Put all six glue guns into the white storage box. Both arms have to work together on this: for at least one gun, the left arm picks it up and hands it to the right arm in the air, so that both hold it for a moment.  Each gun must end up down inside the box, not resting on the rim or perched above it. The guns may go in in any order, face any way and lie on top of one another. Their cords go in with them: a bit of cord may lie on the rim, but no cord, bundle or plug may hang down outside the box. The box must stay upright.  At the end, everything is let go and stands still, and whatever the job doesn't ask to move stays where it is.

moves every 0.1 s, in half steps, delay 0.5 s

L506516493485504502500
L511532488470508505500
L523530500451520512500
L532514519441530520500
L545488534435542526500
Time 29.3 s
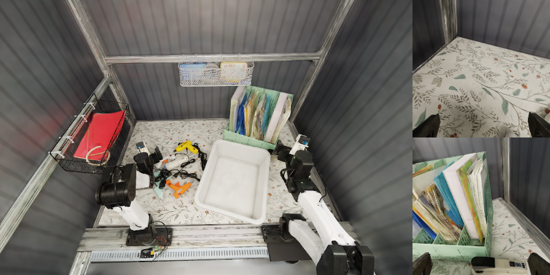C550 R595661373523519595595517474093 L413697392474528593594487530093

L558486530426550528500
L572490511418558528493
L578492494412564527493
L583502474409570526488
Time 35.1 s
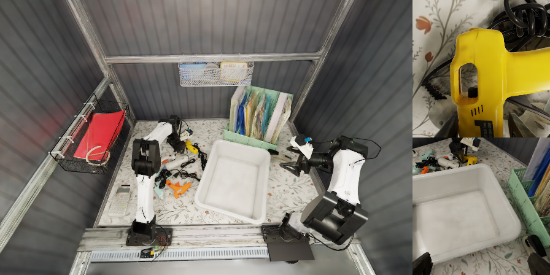C550 R580654350430554547556500583093 L456714403511599512568501426053

L501500498498500499465
L501500498498500499465
L501500498498500499465
hold
hold
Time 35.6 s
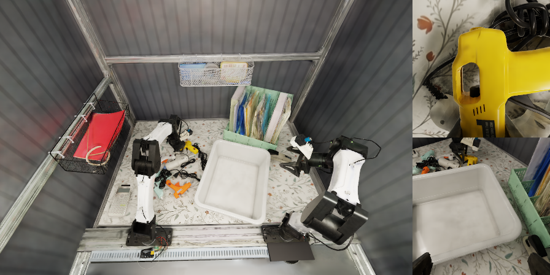C550 R580654350430554547556501583093 L455713403511599512568501426035

L498488491494500500490
L496474482491500502490
L496438491498500501490
L497404510508500500490
L495356528531498500490
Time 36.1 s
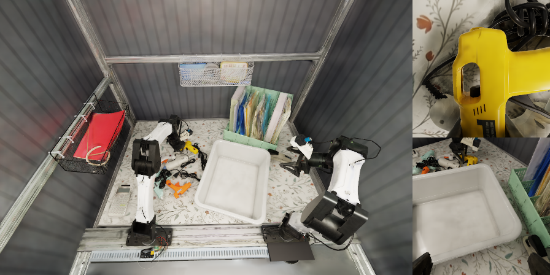C550 R580654350430554547556501583093 L455713403511599512568501426036

L491322535549498501490
L482296528562496500490
L480274528572494500490
L485274519573494498490
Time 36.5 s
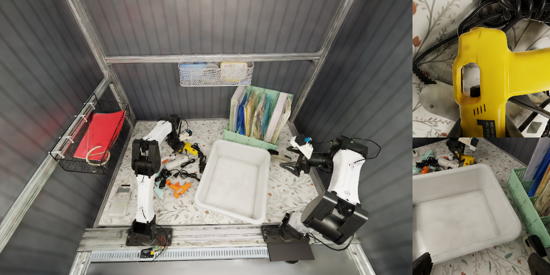C550 R580654350430554547556500583093 L455710399510599504568497426036

L489286510568494499490
L505322487556500498490
L519348466546504498490
L524388463534506497490
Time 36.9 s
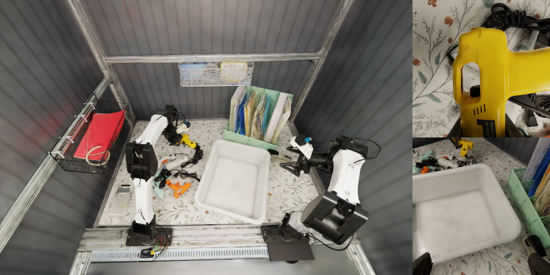C550 R580654350430554547556500583093 L453684399508597522568511428036

L522420473526506494490
L509452496520502495490
L503470513518498496490
L502472523520498495490
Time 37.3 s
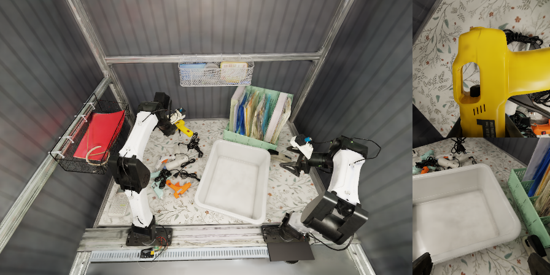C550 R580654350430554547556500583093 L452661396508591542568526431036

L504468526522498495490
L503464528522498495490
L505458528524498494490
L505458528524498494490
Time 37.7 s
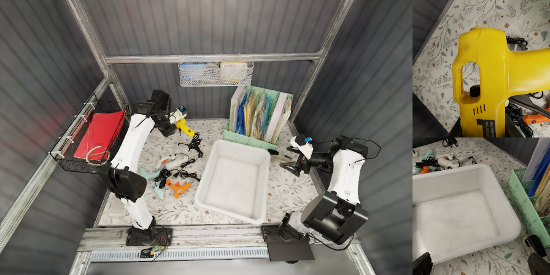C550 R580654350430554547556500583093 L455652388510588546565529430036

L503462528522498493490
L504472524518498496490
L503486519511498497490
L502496515
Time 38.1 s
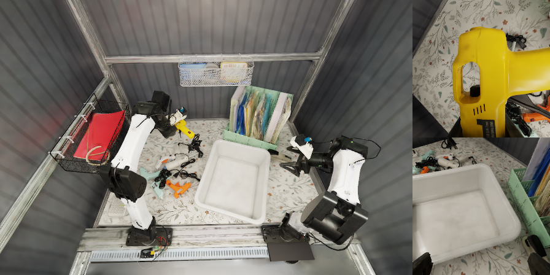C550 R580654350430554547556500583093 L455654388509589544565528429036

L502500509
L501504504
L499506502
L500506500
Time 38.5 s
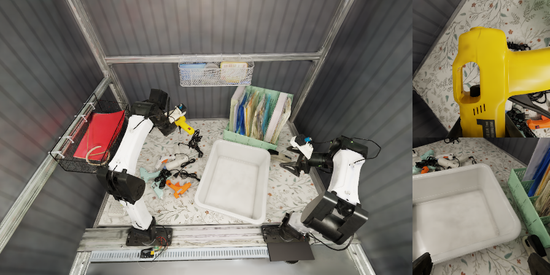C550 R580654350430554547556500583093 L455649390511585552566533432036

L500506500
L500506500
L500506500
L500506500
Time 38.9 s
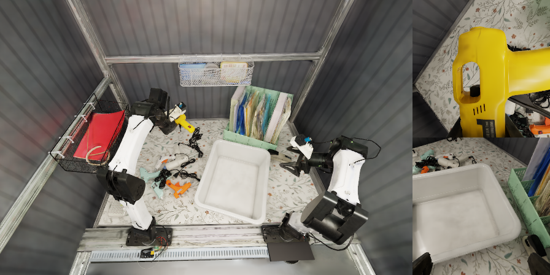C550 R580654350430554547556500583093 L455648391511583554567534434036

L500506500
L500506500
L500506500
L513508497496502499490
L525510492494504498490
L562516485491510496490
L593522477489514495490
L630528468486522492490
L650528463484524492490
L661524462482526489490
L665520463482526489490
L666520465485528486490
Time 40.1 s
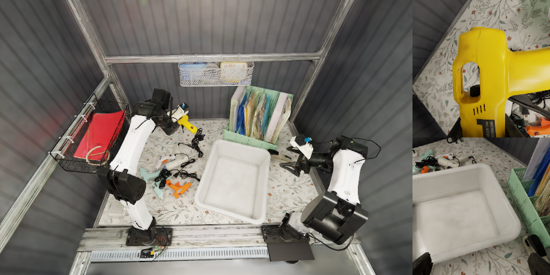C550 R580654350430554547556500583093 L461649390514584552565532431036

L666520467486528484490
L666528467489530480490
L669534470491532479490
L656562464486536482490
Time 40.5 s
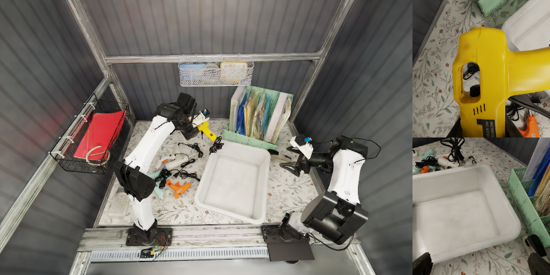C550 R580654350430554547556500583093 L486654385523587543554525420036

L648578464484540483490
L615608472480542489490
L588626480480544491490
L554642491484542490490
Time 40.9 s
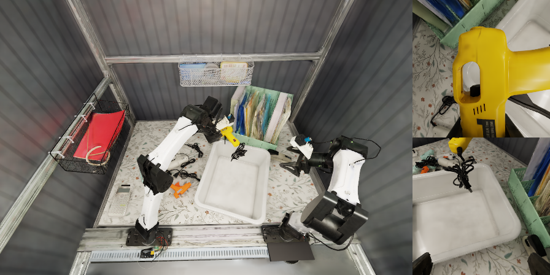C550 R580654350430554547556500583093 L514659381536587534542517411036

L535654499487540488490
L518654503490532491490
L512638509492526490490
L509610506496518491490
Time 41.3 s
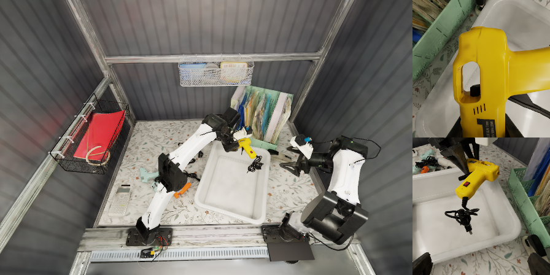C550 R580654350430554547556500583093 L535675376544588518526506404036

L499602498498514499490
L483594487496510509490
L475588485494508515490
L471576486495508519530
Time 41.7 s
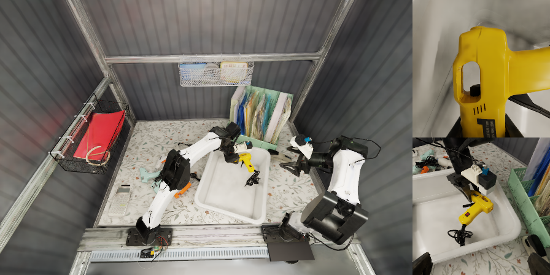C550 R580654350430554547556500583093 L539702374548588500511494401036

L470568488497508520530
L471566486497508520527
L475550485494506515500
L481536487495506511500
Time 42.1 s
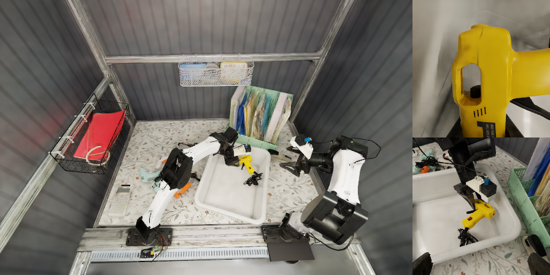C550 R580654350430554547556500583093 L541708374554584499509493401036

L483532487495506511500
L477522484493506511500
L472510482491504510500
L465474485492502508500
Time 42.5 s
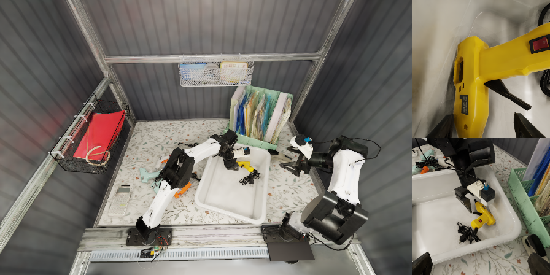C550 R580654350430554547556500583093 L539713374551586499508494401064

L460446487492500506500
L457398489495498503500
L465348493
L482298499507496489500
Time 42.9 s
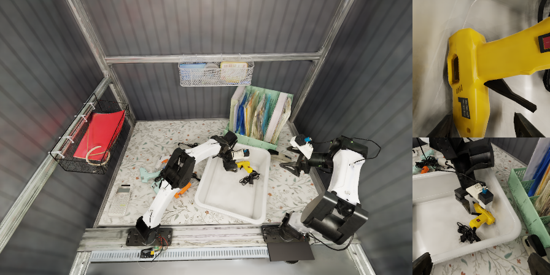C550 R580654350430554547556500583093 L538716373548588497506493400064

L490274499512494485500
L493296496512494485500
L490330491507494487500
L493380494504494491500
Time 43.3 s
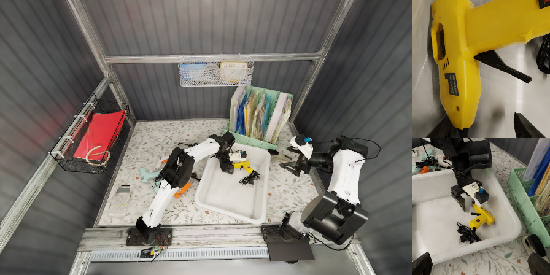C550 R580654350430554547556500583093 L532715370541591490507486401064

L497418497503496490500
L495474495496496499500
L496506493491496504500
L497506495491496502500
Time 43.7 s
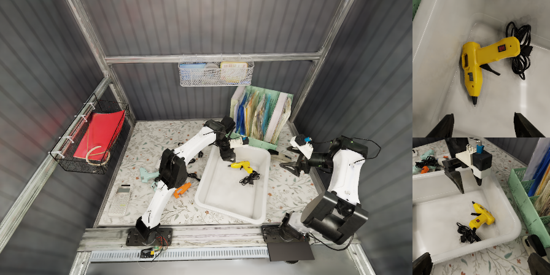C550 R580654350430554547556500583093 L533686374549587499507495400064

L497494497496496499500
L499484498497496497500
L499482498499496496500
L500484500
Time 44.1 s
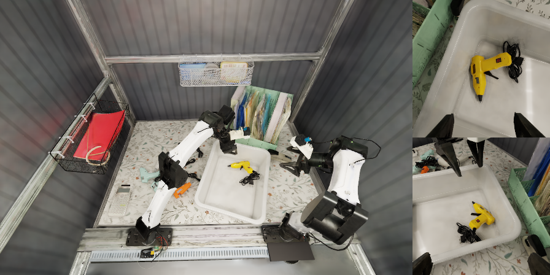C550 R580654350430554547556500583093 L533673374552585503507499400064

L500490500
L500486500
L500486500
L501486498
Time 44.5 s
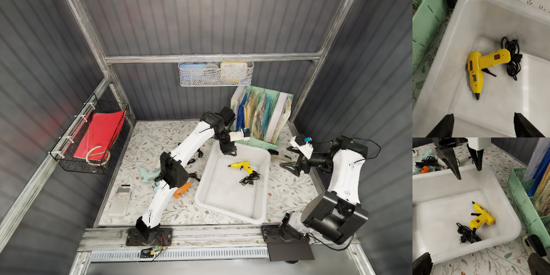C550 R580654350430554547556500583093 L533674374551586502507498400064

L501488498
L501488498
L501486498
L500488500
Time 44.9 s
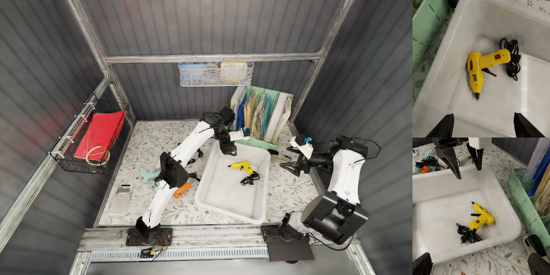C550 R580654350430554547556500583093 L533674374551586502509497400064

L500494500
hold
hold
L486500507505502503500
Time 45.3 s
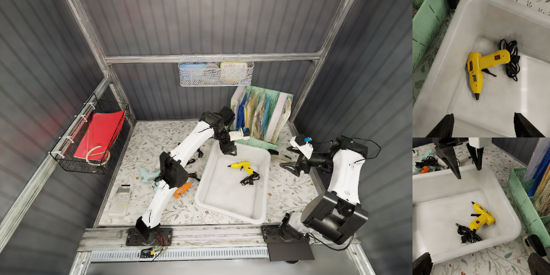C550 R580654350430554547556500583093 L533674374552585502509497400064

L472500511509504504500
L427506518513506514500
L388508524517508521500
L354512536520510526500
L340516543521512530500
L338528542519516532500
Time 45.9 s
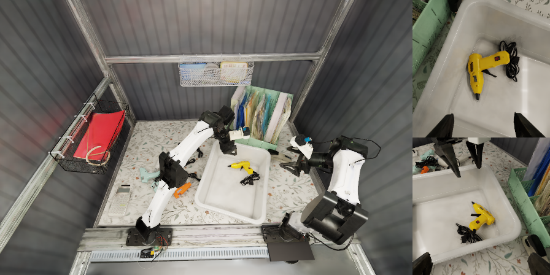C550 R580654350430554547556500583093 L532673374552585502509497400064

L338538536514518535500
L338548526507520535494
L336550519505520536494
L334554508499522535492
